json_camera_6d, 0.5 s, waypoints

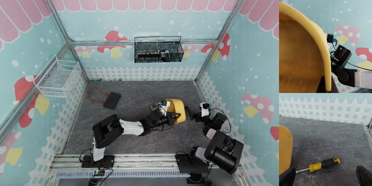R 415 122 860, -27 -55 79, 96 -20 19, 93. L 243 139 724, 95 -25 17, 18 -1 -98, 5. Camera 880, 0 -62 -78
{"right": {"position": [0.415, 0.122, 0.860], "rotation": [-0.057, -0.807, -0.588, 0.961, -0.203, 0.185], "gripper": 0.093}, "left": {"position": [0.243, 0.139, 0.724], "rotation": [-0.244, -0.969, -0.037, 0.176, -0.007, -0.984], "gripper": 0.005}}

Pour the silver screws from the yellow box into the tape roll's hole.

{"right": {"position": [0.415, 0.122, 0.860], "rotation": [-0.057, -0.806, -0.589, 0.961, -0.204, 0.185], "gripper": 0.093}, "left": {"position": [0.212, 0.137, 0.714], "rotation": [-0.351, -0.936, -0.005, 0.014, 0.000, -1.000], "gripper": 0.000}}
